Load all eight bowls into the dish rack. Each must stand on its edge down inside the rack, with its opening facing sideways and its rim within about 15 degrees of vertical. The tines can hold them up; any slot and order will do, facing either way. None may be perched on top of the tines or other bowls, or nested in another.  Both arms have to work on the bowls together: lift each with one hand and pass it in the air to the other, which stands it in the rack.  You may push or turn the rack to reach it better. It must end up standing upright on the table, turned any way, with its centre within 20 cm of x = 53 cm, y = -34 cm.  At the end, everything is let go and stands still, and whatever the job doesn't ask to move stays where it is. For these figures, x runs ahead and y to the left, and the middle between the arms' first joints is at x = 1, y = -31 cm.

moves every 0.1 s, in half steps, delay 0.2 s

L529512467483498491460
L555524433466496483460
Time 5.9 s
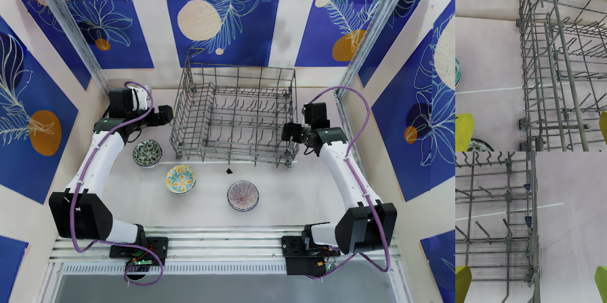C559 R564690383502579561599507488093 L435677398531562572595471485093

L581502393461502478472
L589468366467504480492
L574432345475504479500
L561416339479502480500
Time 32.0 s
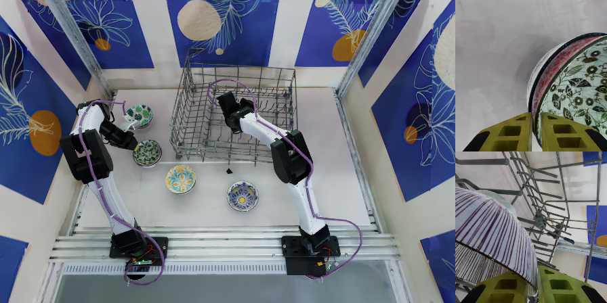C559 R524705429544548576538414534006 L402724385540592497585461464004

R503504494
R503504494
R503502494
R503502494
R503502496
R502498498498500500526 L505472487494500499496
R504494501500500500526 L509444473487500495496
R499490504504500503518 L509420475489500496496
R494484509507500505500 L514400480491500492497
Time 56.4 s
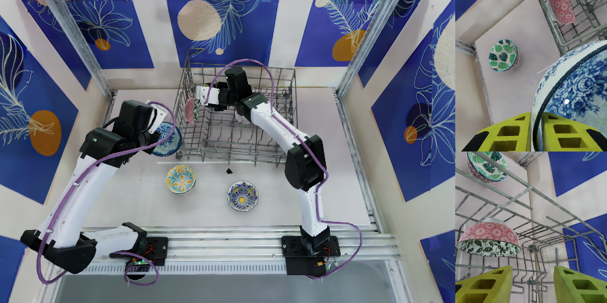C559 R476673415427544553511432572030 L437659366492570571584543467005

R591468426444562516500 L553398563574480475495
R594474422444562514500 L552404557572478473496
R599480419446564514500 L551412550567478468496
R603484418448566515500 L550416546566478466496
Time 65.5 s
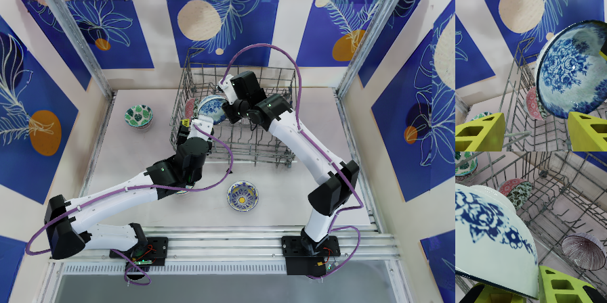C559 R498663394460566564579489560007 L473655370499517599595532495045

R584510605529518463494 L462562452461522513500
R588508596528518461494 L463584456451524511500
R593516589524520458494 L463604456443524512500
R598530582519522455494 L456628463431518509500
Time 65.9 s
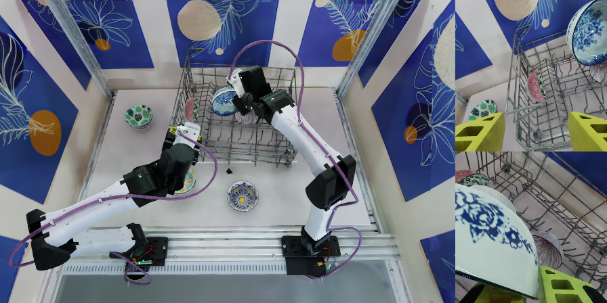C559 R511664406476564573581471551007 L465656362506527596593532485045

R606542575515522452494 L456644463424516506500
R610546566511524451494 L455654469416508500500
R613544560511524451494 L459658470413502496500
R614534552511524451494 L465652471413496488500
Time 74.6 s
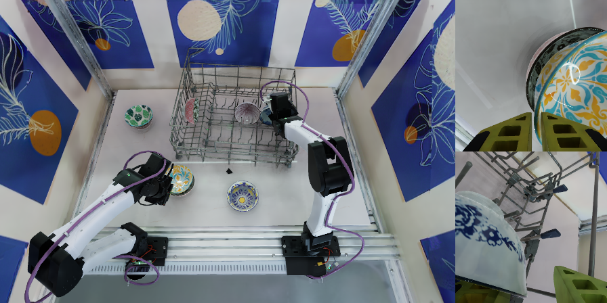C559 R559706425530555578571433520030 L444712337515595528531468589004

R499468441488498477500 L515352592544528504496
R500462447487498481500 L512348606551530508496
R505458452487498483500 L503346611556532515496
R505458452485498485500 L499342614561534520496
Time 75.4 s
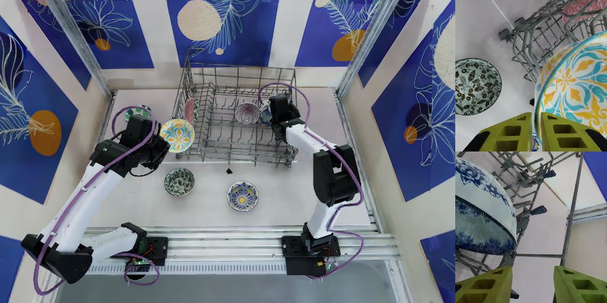C559 R559700417534555576566428522030 L447674359519580558555443561004

R422434449483474523500 L501334614581526546496
R407438444482470531500 L502338608580524548496
R397446434477468534500 L510350600580522552496
R394452427475466536500 L517354593579520554496
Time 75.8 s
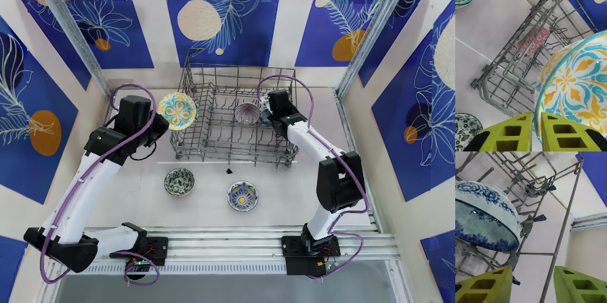C559 R552691414524559577570434529030 L446657373515565575574443534004

R393454419473466538500 L531372581577518555496
R395454411471466537500 L543384571573516555496
R400452404469466537500 L557416556565516553496
R403450398469468535500 L559448544559512554496
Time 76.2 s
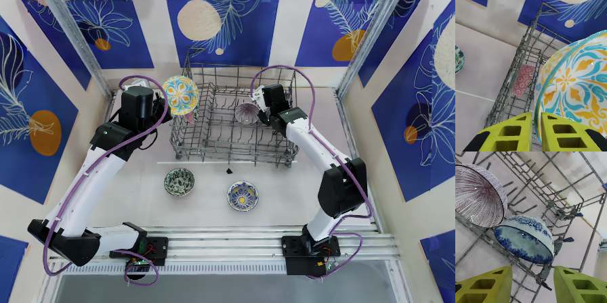C559 R535683407498566575576452545030 L450646384510545589593464508004

R411448391469468533500 L564478528551510552496
R417446389470468531500 L566488519550508550496
R431446389470472527500 L564494504546508545496
R441446393473474525500 L562496494545508543496
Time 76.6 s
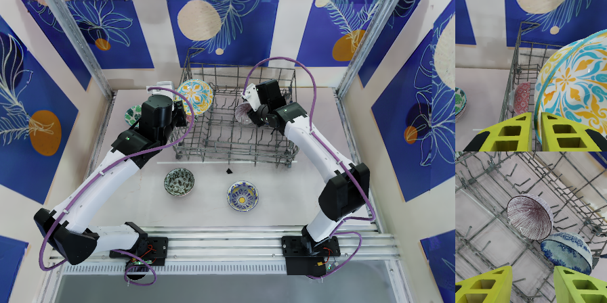C559 R522676399478570568576469557030 L459651385508536593599491494004

R456450400476478520500 L555490488542508536497
R465454408479480514500 L550484485539506532496
R476460420484482509500 L536464493535504519496
R483464428488484508500 L529454499533502508496
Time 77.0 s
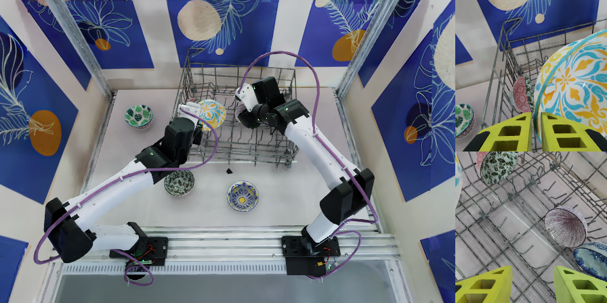C559 R513669390462571559573484566030 L469663381509531595596522484004

R492472437489486504500 L519446508529500499497
R494474444491488502500 L517446509525498495497
R497478451494490501500 L514448511520498490497
R499480453494490499500 L512454510519498487497
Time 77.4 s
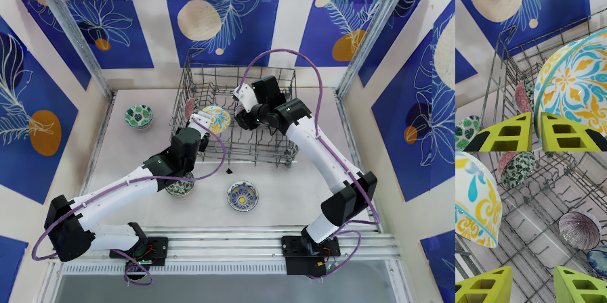C559 R510666386456571555571490570030 L473664379509525596591536482004

R500482455494492499500 L510456510517498485496
R502482456494492499500 L510456510517498485497
R502482458494492499500 L510456510517498485497
R502482458494490499500 L510460510515498487497
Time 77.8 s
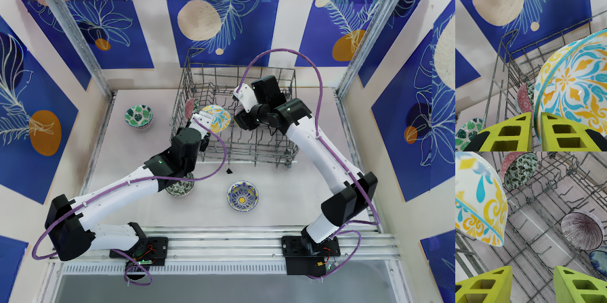C559 R509666386455571555571491570030 L473663379509524597591537483004

R503484462496492497500 L509464508513500486497
R503492472496494497500 L507468505510500488497
R503504484495496495500 L504472503508500489496
R503512494495498495500 L504478503505500493497
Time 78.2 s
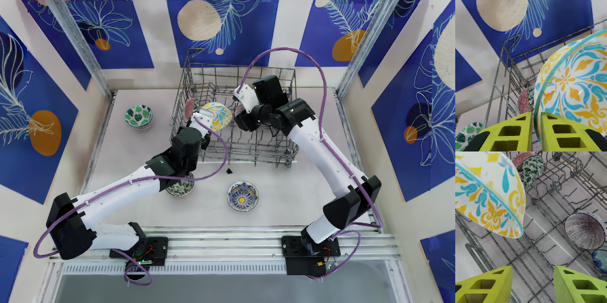C559 R509662382453570553569492572030 L474661380508520598592536485004

R502514500 L502486500
R499514504 L502490500
R499512506 L502492500
R499510506 L500492500
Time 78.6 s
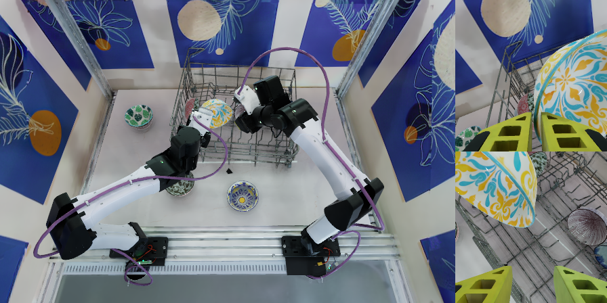C559 R510662379453572552569493572030 L474659380509517598593533486004

R499510506 L500494500
R499510506
R499510506
R499508506
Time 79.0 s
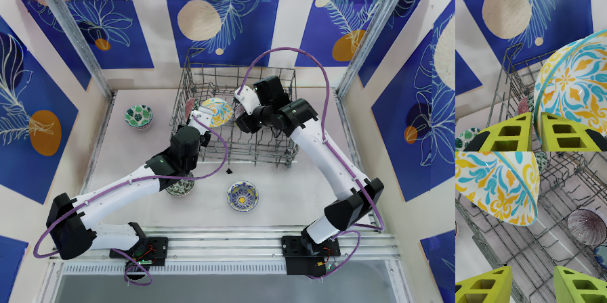C559 R510662379453572551568492573030 L474658381509516598594532486004

R499506504
R499504504
hold
hold
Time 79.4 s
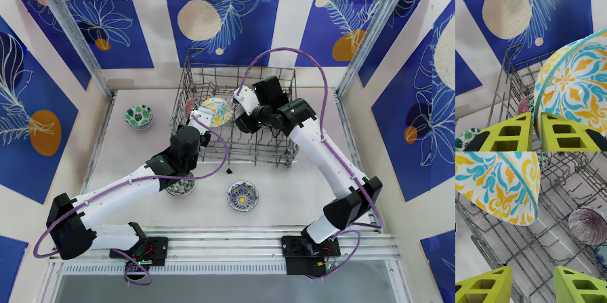C559 R509663380454573551568492573030 L474658381509516598594532486004

hold
R517522540508508479494 L490502490498502502497
R534544578516516456494 L477502481497502504497
R541564616520520439500 L464496473
R544564633521520431500 L452490464
R548556633524520429500 L448494462
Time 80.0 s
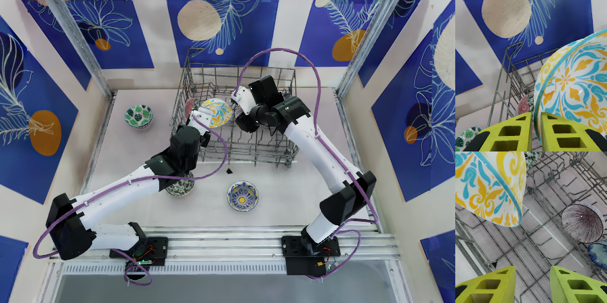C559 R510669385463577552568484571025 L474657380509517598593533486004

R554552624522518427500 L450506464495502505497
R558554613520518426500 L455518471492502509497
R559556607516516426500 L460524476492502509497
R554556590513514431500 L465528479492502509497
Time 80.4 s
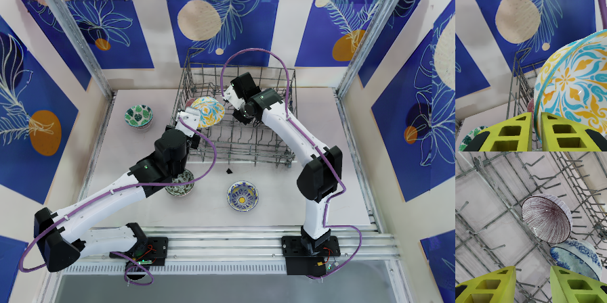C559 R514685407497580560561454564025 L466650374509513599595530487004

R551550577510512437500 L471526482495504507497
R544536555508510449500 L478526488495504507497
R536524546507510461500 L483528491495504507497
R531508530508508471500 L487528491495504507497
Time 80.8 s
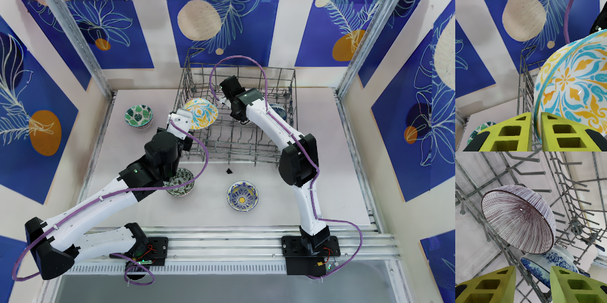C559 R517697419520576562548438562025 L462649372508513599595530488004

R526500521506508479500 L489528492495504507497
R524494513505508485500 L489528494495504507497
R520490510504506491500 L491526494495502507497
R519490506504506491500 L493528497495502507497
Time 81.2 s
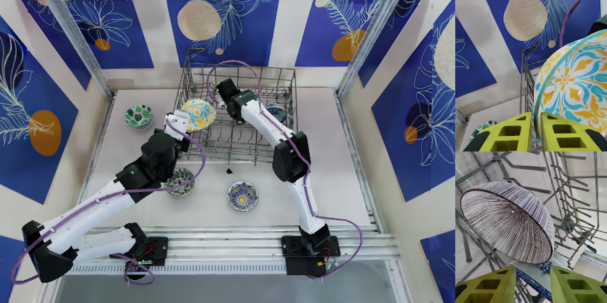C559 R518701423529572563541432560025 L461649371509514599595530488004

R520492504501506492500 L494528497495502507497
R520492504501506492500 L494526497495502507497
R520494504501506492500 L494526497495502507497
R520498502501506492500 L494522497497502506497
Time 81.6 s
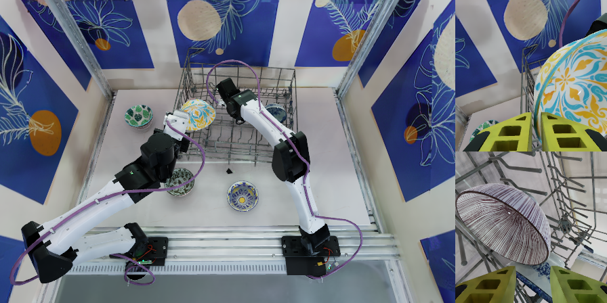C559 R518700424530571564541430559025 L460650371509514599594530487004

R516504499499504494500 L496514497
R513504498499504496500 L498506498
R507506497
R501506496
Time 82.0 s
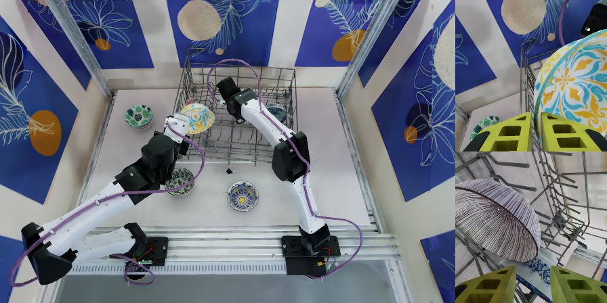C559 R520699425533570564541429557025 L460653370509516598594532486004

hold
hold
hold
hold
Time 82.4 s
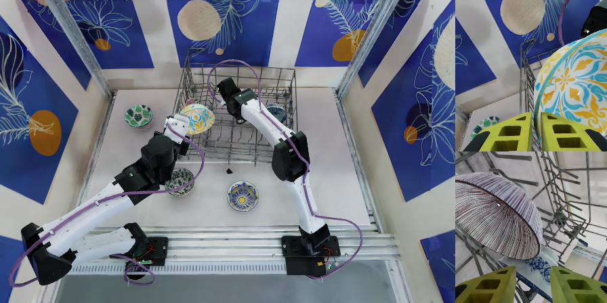C559 R521700424534570563540429558025 L460653370509516598593533486004

L500496502
L500496502
L500496502
L502496500
L502496500
R507508516 L502496500
R512518533504502501500 L502496500
R515530541502502500500 L502496500
R517536550
R510524543
R503508535506498503500
R493494527506496503500
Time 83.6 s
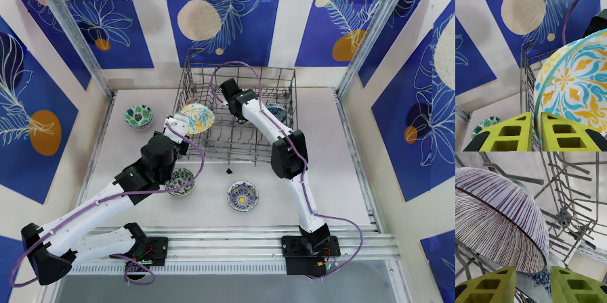C559 R525706429537570560541429558025 L460653370509516598594533486004

R488490522505496505500
R491492517506496503500
R494498511
R494500509
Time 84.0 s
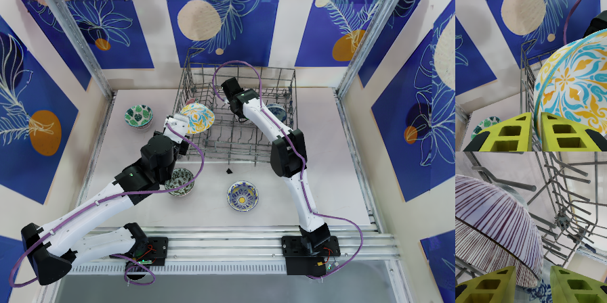C559 R525706431537570561542428556025 L460653370509516598594533486004

R494500509
R495500507
R497502506
R497504504
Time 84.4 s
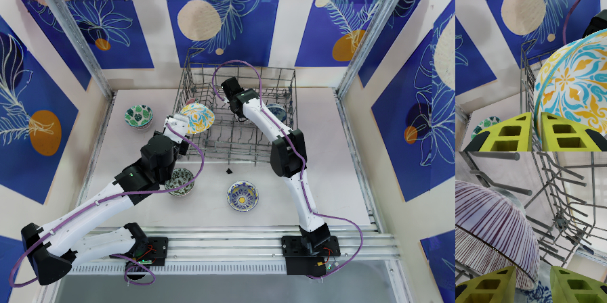C559 R525705432536569563541428555025 L460653370509516598594533486004

R500504502
R500506500
R502506498
R500506498
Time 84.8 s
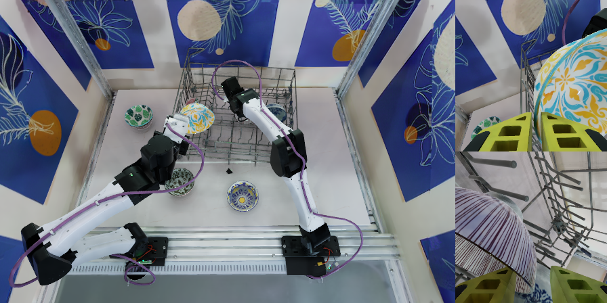C559 R524705432535569564541428555025 L460653370509516598594533486004

R500504498
hold
hold
R500502498498500500476
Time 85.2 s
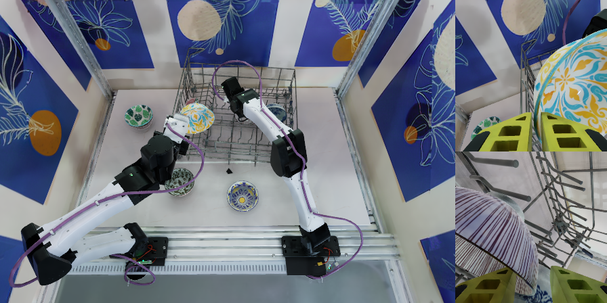C559 R524706432535569563541428556025 L460653370509516598594533486004

R500502498498500500476
R500502498498500500492
R495498495498498502495
R495498495498500502495
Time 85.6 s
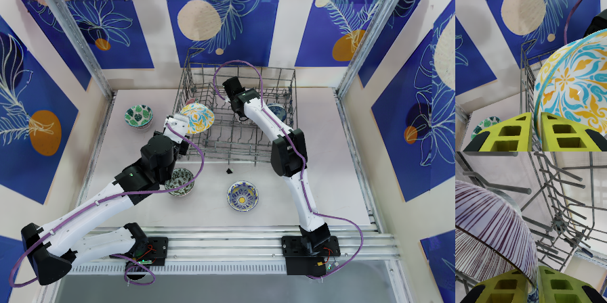C559 R526706433536569563541428555006 L460653370509516598594533486004

R495498495498500502495
R495498495
R495496495
R495496493
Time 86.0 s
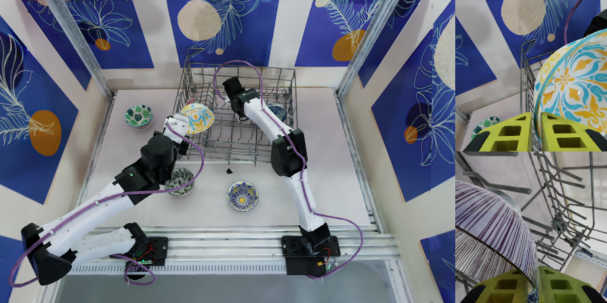C559 R526706433536569563541428555006 L460653370509516598594533486004

R497496495
R497496495
R497496495
R497496495
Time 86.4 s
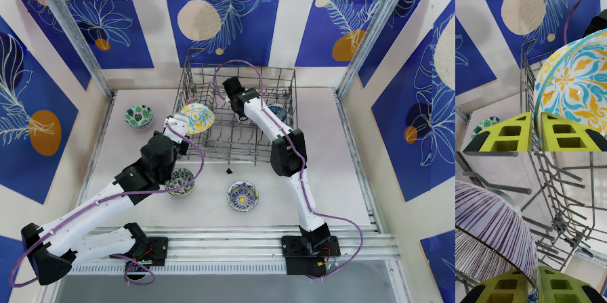C559 R526706433536569563542428555006 L460653370509516598594533486004

R497496495
R496496497
R496496497
R498496498
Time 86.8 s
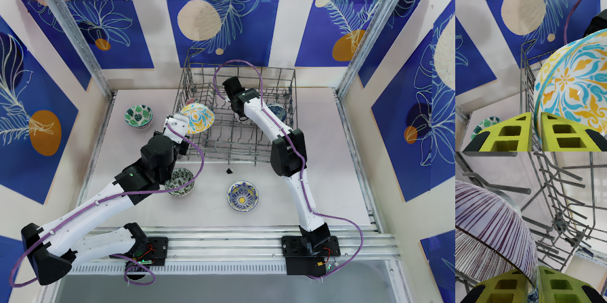C559 R526706433536569563542428555006 L460653370509516598594533486004

R498496498
R498496498
R496490499504498499495
R496486501508498500495
R496486501510498500495
R494488497510498500495
R494488497510498500495
R494486497511498498495
R493486495513498498495
R493486495513498498495
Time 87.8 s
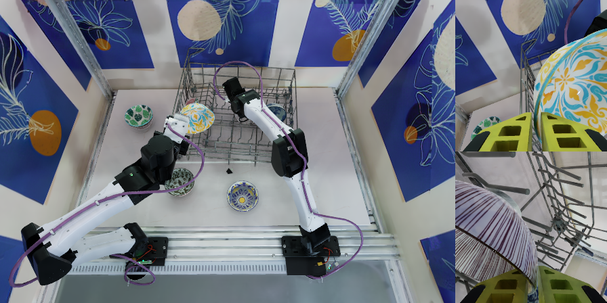C559 R526706433536568564542427553006 L460653370509516598594533486004

R493484495513496498495
R493484495513496498495
R493484495513496498495
R493482495513496498495
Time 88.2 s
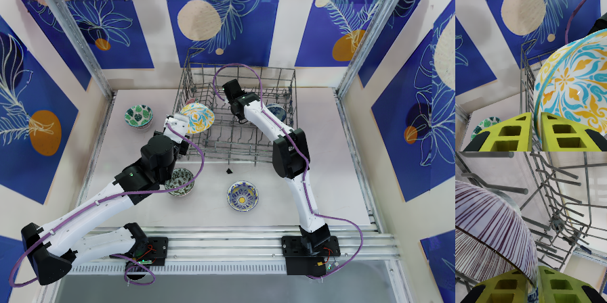C559 R526706432537566566542425551006 L460653370509516598594533486004

R493482495513496496495
R493482493515496497495
R493480493515496497495
R493480493515496497496
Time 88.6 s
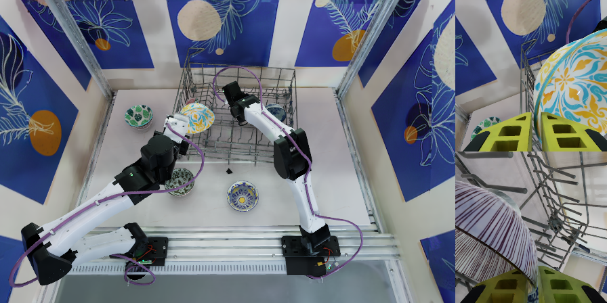C559 R525706431537563569542423548006 L460653370509516598594533486004

R493480493515496497496
R494478491515496497496
R494478491515496497496
R494478491515498497496
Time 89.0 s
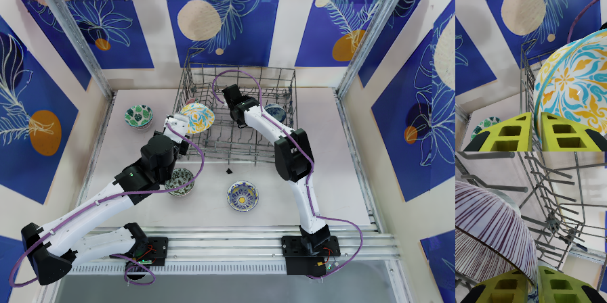C559 R525706430537560571542421545006 L460653370509516598594533486004

R488484486511496496496
R483490483509494496496
R483496484503492494496
R481502484499492496496
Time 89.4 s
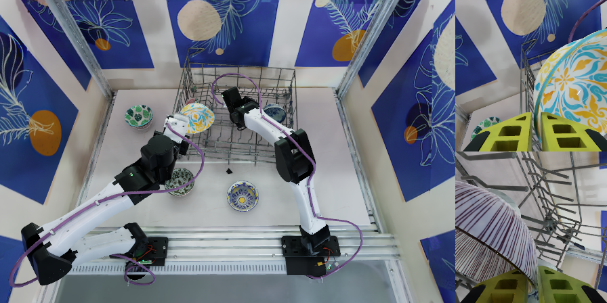C559 R525705430537557573541419543006 L460653370509516598594533486004

R484502489497492495496
R483500491496494497496
R483500493496492497496
R483500493494492497496
R485500495494494497496
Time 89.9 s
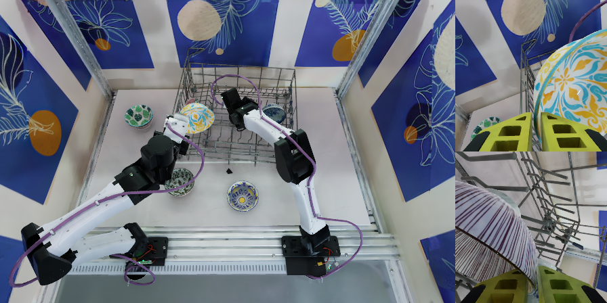C559 R524705429537556574540419542006 L460653370509516598594533486004

R484500497496494497496
R486504497496494497496
R489508496497496495496
R489508494497496495496
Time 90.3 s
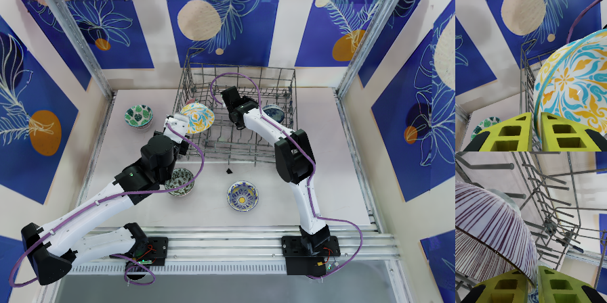C559 R523704430535558574541420543006 L460653370509516598594533486004

R491508494497496495496
R491508494497496495496
R489508494497496495496
R491508494497496495496
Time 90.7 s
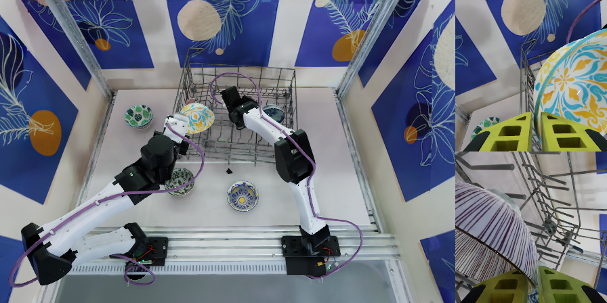C559 R523704430535558574541420543006 L460653370509516598594533486004

R491508494497496495496
R491508494
R491508494
R491508496
R491508496
R493508497
R495508495
R497508495
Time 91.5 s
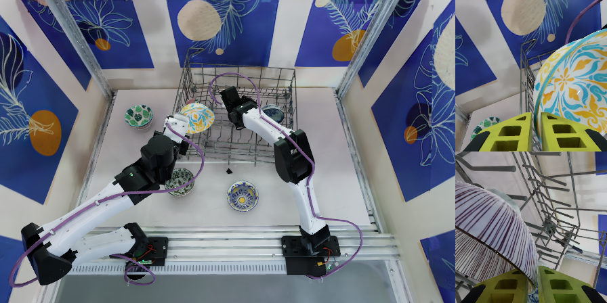C559 R523704430536557574540419543006 L460653370509516598594533486004

R497508495
R497508495
R497508495
R497508495
R497508495
R497506495
R497508495
R497508495
R496502497502498498496
R496498501504498499496
R496498501506498499496
R496500499506498499496
R498500500508498500496
R502496498508500500496
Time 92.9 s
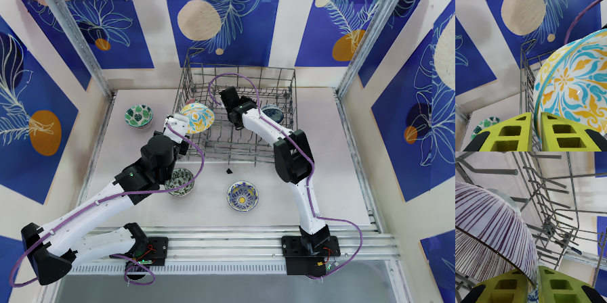C559 R522704430535557574539419544006 L460653370509516598594533486004

R506492499510500500496
R510486500510502500496
R512486502510502502496
R514484503510502502496
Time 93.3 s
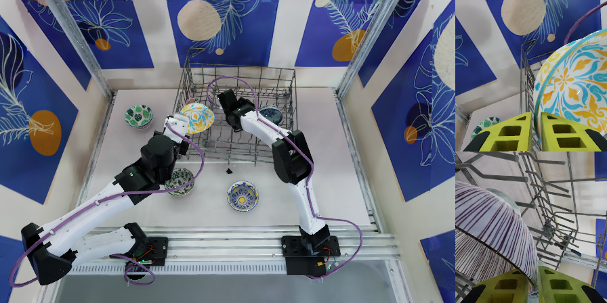C559 R520705429535555576537417542006 L460653370509516598594533486004

R516484503511502504496
R516482503511502504496
R513482505512502502496
R513482507510502502496
